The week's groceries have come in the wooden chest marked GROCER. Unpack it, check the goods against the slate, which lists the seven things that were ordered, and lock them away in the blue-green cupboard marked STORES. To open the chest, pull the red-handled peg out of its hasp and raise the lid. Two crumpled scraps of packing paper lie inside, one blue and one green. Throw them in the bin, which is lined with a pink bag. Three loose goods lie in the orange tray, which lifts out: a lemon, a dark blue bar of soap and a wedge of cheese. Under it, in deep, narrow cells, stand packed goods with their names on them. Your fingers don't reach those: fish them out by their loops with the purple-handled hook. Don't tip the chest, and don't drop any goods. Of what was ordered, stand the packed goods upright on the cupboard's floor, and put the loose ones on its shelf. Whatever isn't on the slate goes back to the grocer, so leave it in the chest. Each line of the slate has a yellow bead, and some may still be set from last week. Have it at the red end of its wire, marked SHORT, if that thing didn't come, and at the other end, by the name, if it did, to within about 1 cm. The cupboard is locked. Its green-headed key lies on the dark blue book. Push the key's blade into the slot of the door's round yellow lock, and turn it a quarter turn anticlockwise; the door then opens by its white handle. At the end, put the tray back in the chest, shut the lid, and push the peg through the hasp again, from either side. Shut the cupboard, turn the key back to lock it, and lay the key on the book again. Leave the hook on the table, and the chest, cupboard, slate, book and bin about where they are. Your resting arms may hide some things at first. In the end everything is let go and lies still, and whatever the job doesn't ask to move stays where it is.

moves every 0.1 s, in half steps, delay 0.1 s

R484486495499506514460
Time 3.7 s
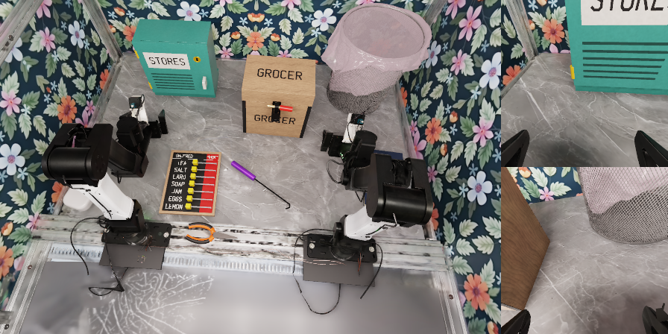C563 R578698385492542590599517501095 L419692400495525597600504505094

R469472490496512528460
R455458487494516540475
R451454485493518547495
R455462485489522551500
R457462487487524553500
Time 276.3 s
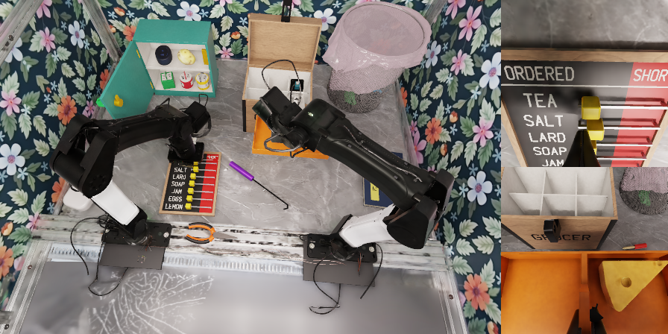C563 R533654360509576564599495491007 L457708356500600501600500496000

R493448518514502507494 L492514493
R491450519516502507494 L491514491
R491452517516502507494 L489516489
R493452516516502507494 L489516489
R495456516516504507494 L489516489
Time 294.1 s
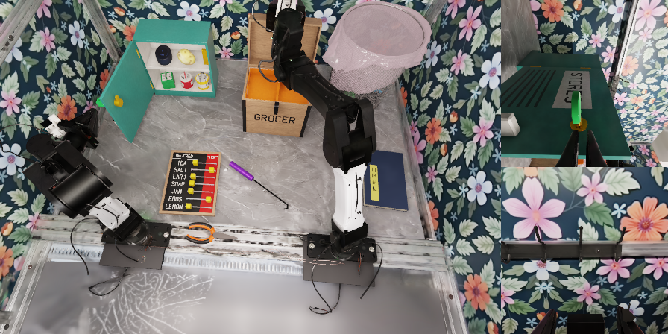C563 R531621447510485598599498489050 L391665379525500597499400501007

hold
hold
hold
hold
hold
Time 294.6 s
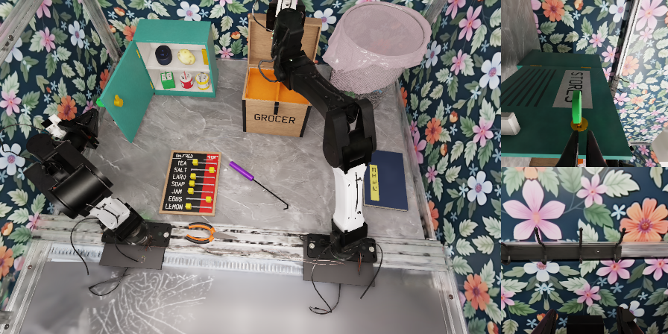C563 R531620447510485598599498489050 L391665379526501597498400502007

hold
hold
R500500500500500500495 L500500500502500502534
R502500500500500500495 L500500500502500502534
R502500500500500500494 L500500500502500502518
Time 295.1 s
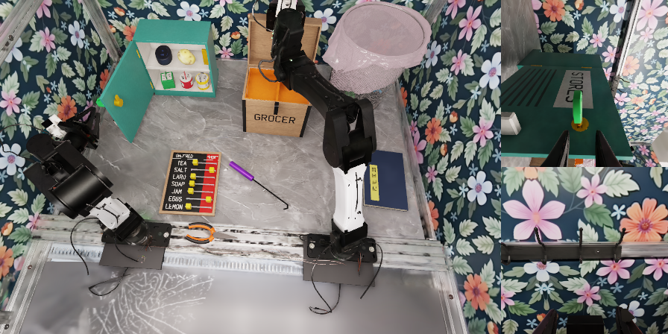C563 R531620447510485598599498489046 L391665379526501597498400501041

R500500500500500500494
R500500500500500500494
R500500500500500500494
R500500500500500500494 L498506500
R500500500500500500494 L498506500
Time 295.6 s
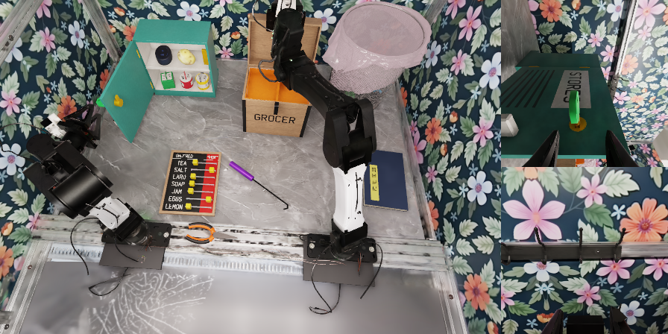C563 R531620447510485598599498489036 L391665379526500597500400500041

R500500500500500500494 L500504500
R500500500500500500494
R500500500500500500494
R500500500500500500494
R500500500500500500494
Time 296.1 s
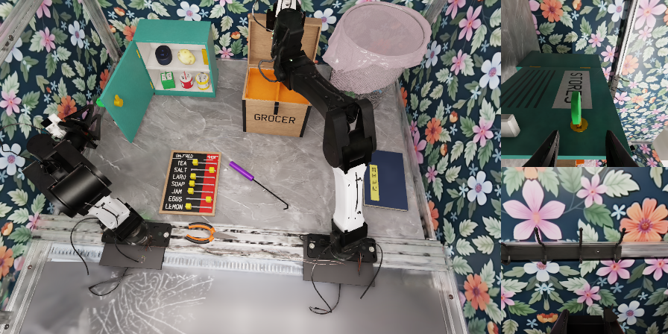C563 R531620447510485598599498489026 L391665379526500597500400500041

R500500500500500500494
R500500500500500500495
R500500500500500500495
R500500500500500500507 L503504520
L504506536
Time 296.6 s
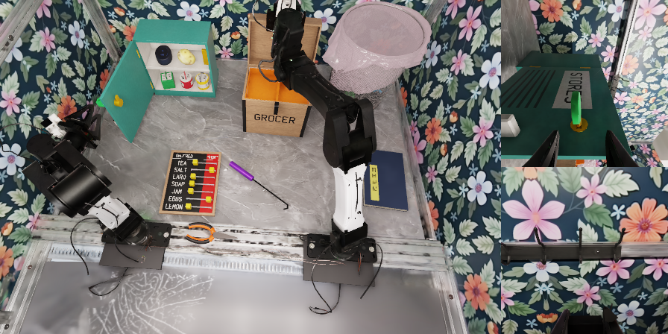C563 R531620447510485598599498489026 L391665380526500597499400500041

L502506536
L492496537
L490488537502494506500
L492488537502494506500
L490492527502494504500
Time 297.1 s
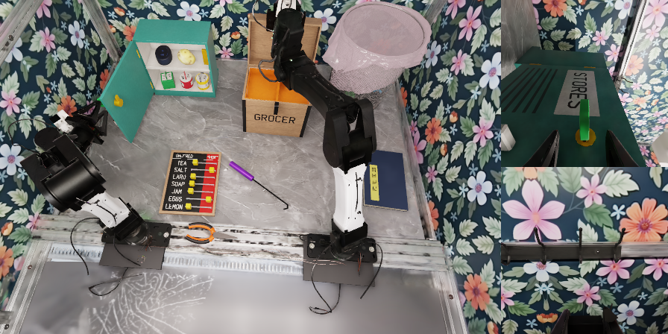C563 R531620447510485598599498489026 L394667386528501596497400502041

L487496523502494504500
L489496523502496504500
L494490526504498506500
L494488526504498508500
L494488526504498508500
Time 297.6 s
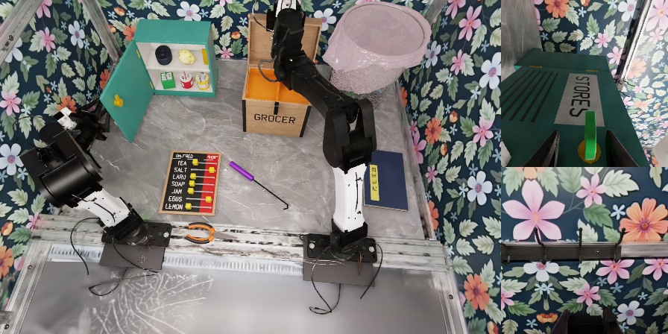C563 R531620447510485598599498489026 L395668389527502596495400504041

L491486521504496508500
L491488515504496506500
L489490511504498506500
L491490511504498506500
L491488509504498506500
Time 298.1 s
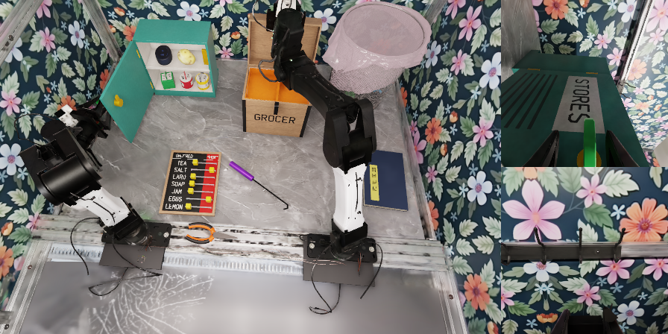C563 R531620447510485598599498489026 L395669391526503597496400504041

L493484508504498508500
L494486506504500506500
L496492504
hold
hold
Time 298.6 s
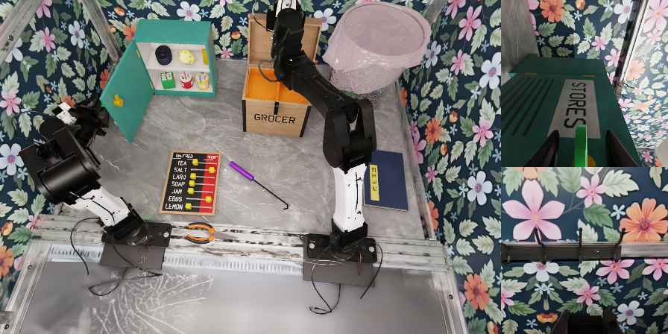C563 R531620447510485598599498489026 L394667392525501597498400502041

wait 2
R496494470490500501500 L500500500500500500495
R490490442480500501500 L500500500500500500495
R496490438478500501500 L500500500500500500494
R495494416470500500500 L500500500500500500494
R492496404466500500500 L500500500500500500494
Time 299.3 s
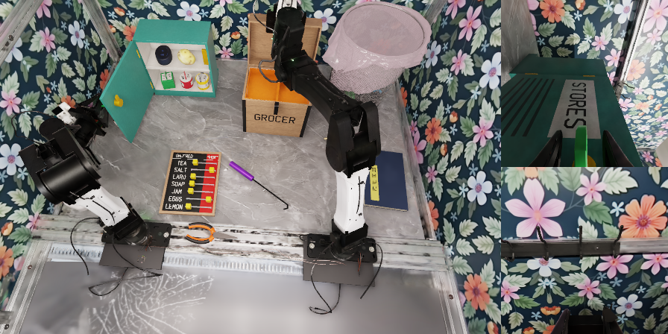C563 R530619441510492599600500490026 L393667392525501597498400502033

R495498416472502500500 L500500500500500500494
R493508412470502500500 L500500500500500500494
R494512406468502500500 L500500500500500500494
R493514416472500500500 L500500500500500500494
R492522408468500500500 L500500500500500500494
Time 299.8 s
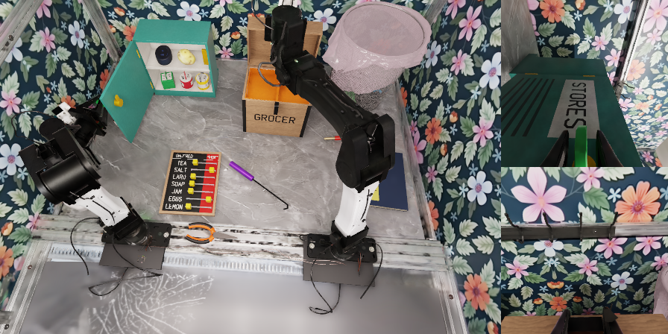C563 R529619428510508599600500490026 L393667392525501597498400502022

R490528404466500500500 L500500500500500500494
R493528414470500500500 L500500500500500500494
R492538408468500500500 L500500500500500500494
R490546404466500500500 L500500500500500500494
R493542416470500498500 L500500500500500500495
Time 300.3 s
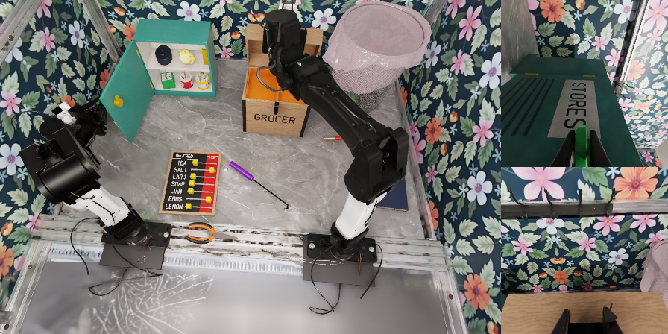C563 R527622416510523597599500490026 L393667392525501597498400502011

R493552414468500498500 L500500500500500500495
R490562408464498498500 L500500500500500500495
R491558418468498498500 L502504498500500500495
R491568416466498498500 L502504498500500500495
R491578412464498498500 L502504500500500500495
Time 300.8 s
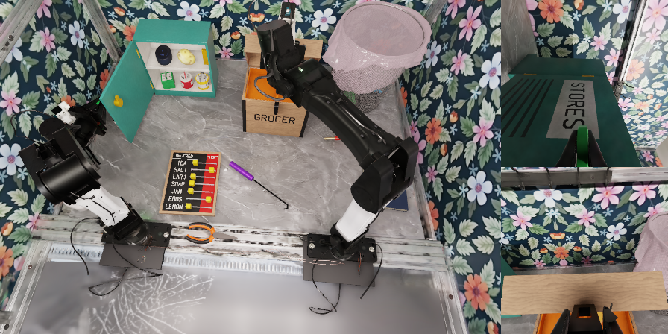C563 R526628405510537592599501489026 L393666392525501597499400501008

R491572422466496496500 L502504498500500500507
R491584422462496496500 L502504498
R491592420460496496500 L500504498
R494588428462496496500 L500504498
R494602426460494496500
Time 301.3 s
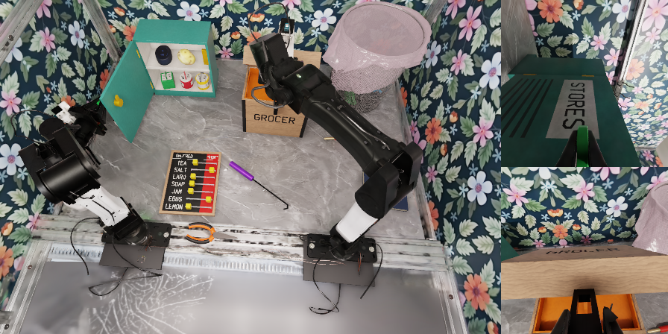C563 R525636395510549586599502487026 L393666392525500597499400501008

R494610428456494497500
R496604434460494494500
R496614438456494495500
R496622440454496495500
R497614446458496495500
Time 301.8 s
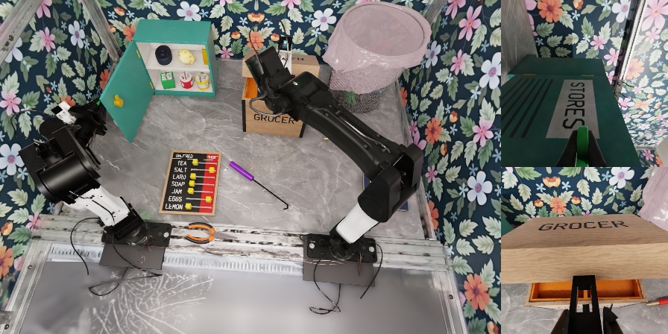C563 R524647388507562578599503489026 L394666392525500597499400500008

R497612452458496497500
R497606458462498496500
R500590464468500496500
R500582470470500498500
R500576474472500498500
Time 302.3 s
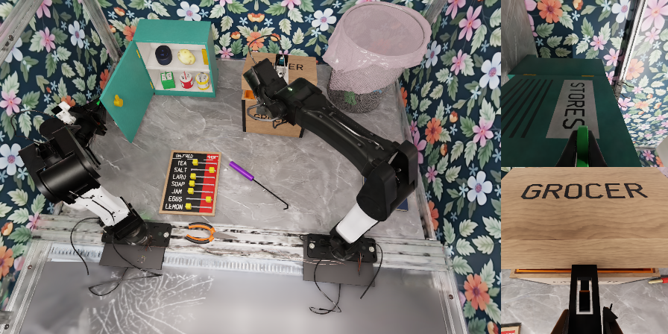C563 R524658384506572569600501490026 L393666392525500597499400500008

R501570476476500497500
R501572476476500497500
R503570478476500497500
R503562480478500497500
R501558482480500497500
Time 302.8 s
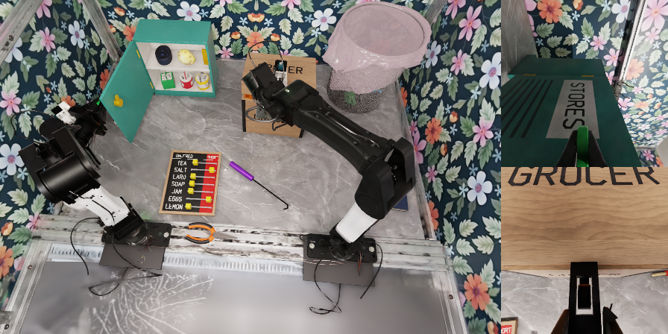C563 R524663383506576565599501490026 L393666392525500597499400500008

R501558480480500497500
R501560482480500497500
R503558482480500497500
R503556484480500497500
R501552484482500497500
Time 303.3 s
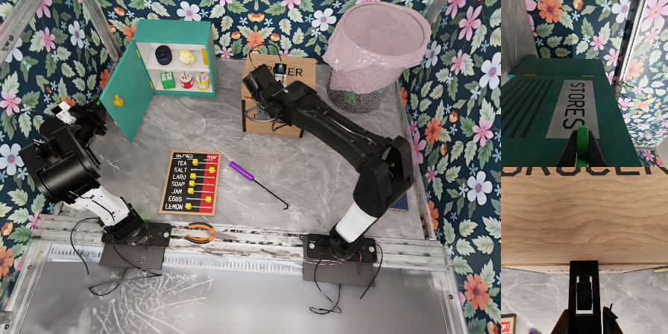C563 R523665383506578562599501490026 L393666392525500597499400500008

R501548484484500497500
R501544484486498497500
R503540484486500497500
R503540486486500497500
R503538486488500497500
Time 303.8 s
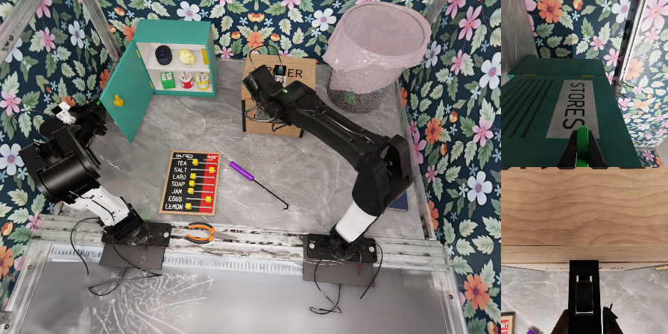C563 R523667382506579561599501490026 L393666392525500597499400500008

R503534486488500497500
R503524488492500498500
R503512488494500498500
R505512490494500496500
R505512490494500496500
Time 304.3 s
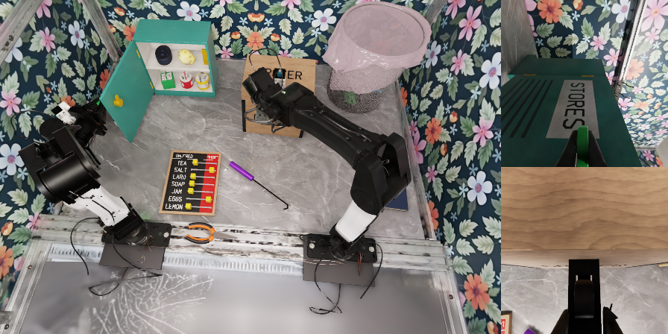C563 R523670382506581559599500490026 L393666392525500597499400500008

R505512490494500496500
R505510490494500496500
R505510490494500496500
R505510490
R505510490
R503510490
R504510492
R502508492
R502508492
R502508494
R502508494
R502508494
R502508494
R502508494
R502508494
R502508494
R502508494
R502508494496500498523 L526500494498508498500
R504508494496500498523 L549500487498514498500
R500494504504500500513 L571498484498522500500
R493460524518500507500 L581494483500526502500
R492452531523500509500 L585488487504528504500
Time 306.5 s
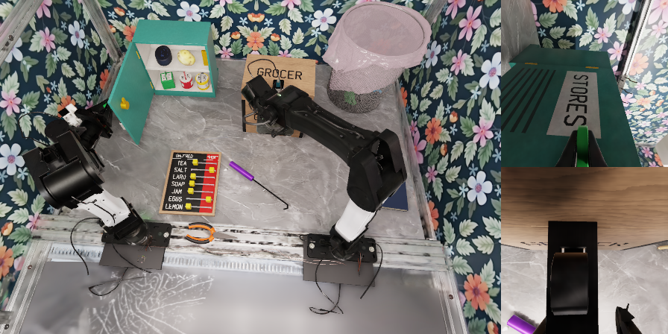C563 R525678377509587548599495491048 L400668390530502595497400503008

R492452529523500509500 L591488488506530504500
R493432510520500507500 L596490492504530504500
R495416488516502505500 L596492494504530504500
R506426464506512508500 L594494500502528502500
R525450442496524508500 L592496502502528502500
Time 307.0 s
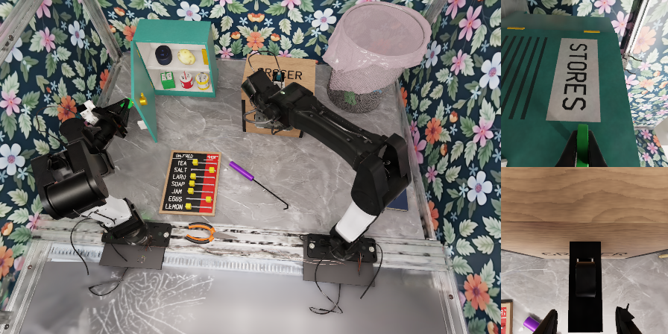C563 R522667377503583556600503491048 L416666390542501591498400502008

R544486435487538511500 L591496508502526502500
R552506435481544513500 L587496513502522502500
R552514435479548515500 L583496519502520502500
R552522433477548517500 L582496523502518502500
R552530431475550520500 L582496527500518502500
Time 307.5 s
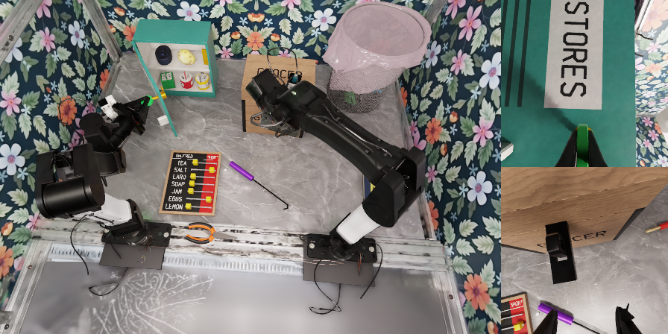C563 R528663367506586551594512468048 L430666393549501587499400502008

R552534431473550520500 L580496531500516502500
R554536441473550520500 L576496535500516502500
R559538450473550520500 L575496540502514502500
R564542464471550520500 L571496544502512502500
R565546474471548520500 L567496546502510502500
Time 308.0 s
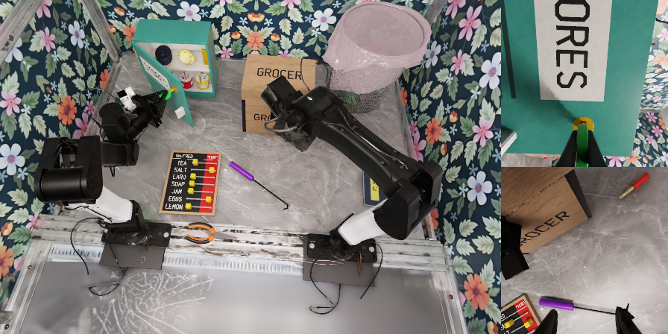C563 R538666359507591540578520441048 L443666400553501585499400502008

R567550488471546520500 L563496548502508502500
R568554496471544520500 L561496550500508502500
R565554508471542520500 L557496551500508500500
R561556518473538522500 L553496551500506500500
R541550518477526517500 L542496537500506500500
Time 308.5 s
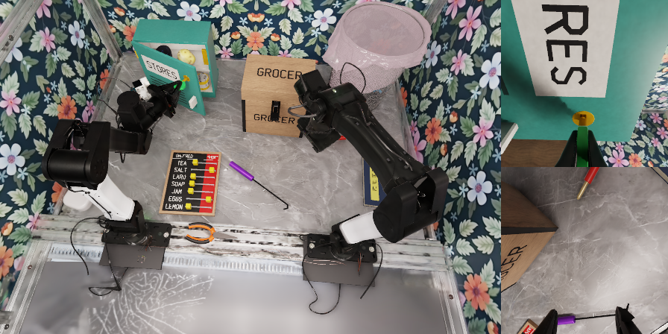C563 R554672362506596527553520417048 L452666410554502584500400502008

R538556524477522515500 L538496536500506500500
R540556528477522515500 L536498536500506500500
R544556533477522515500 L538496540500508500500
R551552541479522515500 L536496540500506498500
R547546547483520517500 L534498540500506498500
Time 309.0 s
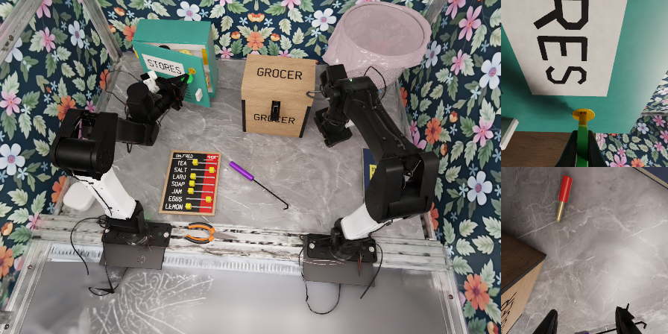C563 R565681368503599515533513407048 L456666416554502584501400502008

R547544553483520517500 L532498540500506498500
R530534534487512513500 L528498530500506498500
R528536534485510513500 L528498528500506498500
R534538536485512513500 L528498530
R541542544483514515500 L528498536
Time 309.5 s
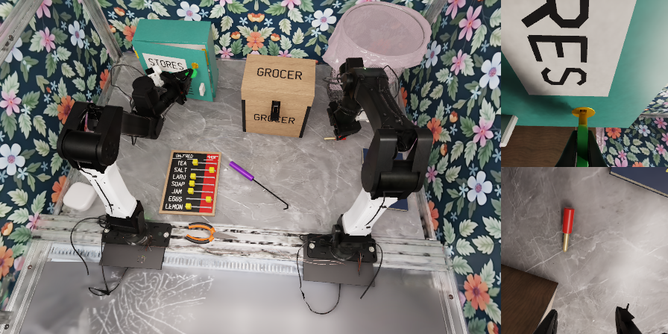C563 R573686380499599512520512403048 L458666421554502584501400501008

R538542526483512513500 L526498530
R527536516483510511500 L524498525
R519530513485508511500 L521498521
R519530515485508511500 L521498521
R516532505483508511500 L521498521
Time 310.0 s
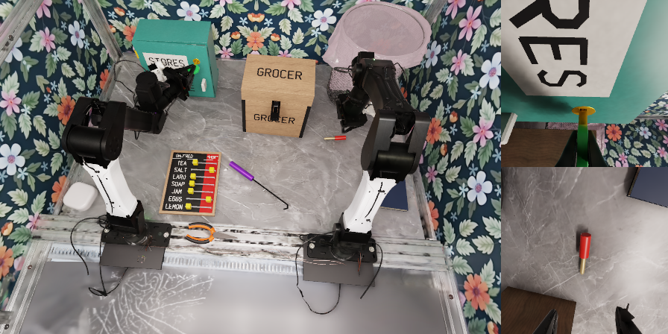C563 R580691389496599509512510401048 L459666425555502584501400502008

R516532497481508511500 L521498519
R512528493483506511500 L521498517
R507526492483504511500 L521498515
R505526490483504509500 L519498515
R507526490483506509500 L521498515
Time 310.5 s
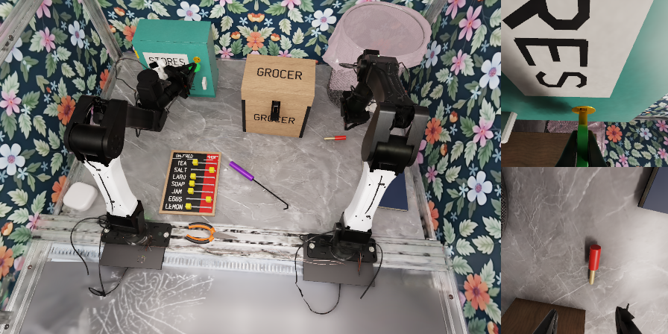C563 R584693392494600507508508401048 L460666427555502584501400502008

R507526490483506509500 L521498515
R505524486485504509500 L519498515
R501522482485504509500 L519498515
R497520478485502509500 L519498515
R497520478485502509500 L519498513
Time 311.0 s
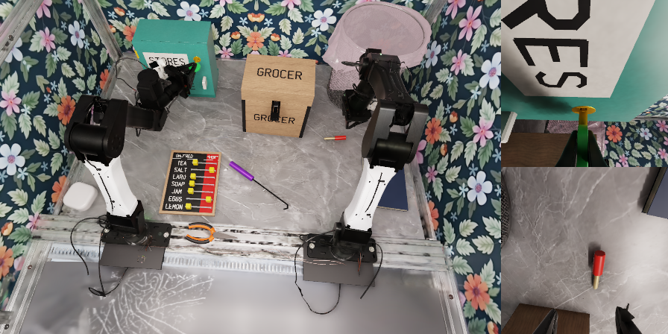C563 R585693393494600506506507400048 L460666427555502584501400502008

R497520480486502507500 L519498513
R497520480486502507500 L519496515
R497518482486502507500 L519496515
R497512486490502505500 L519498513
R500504492 L519498515
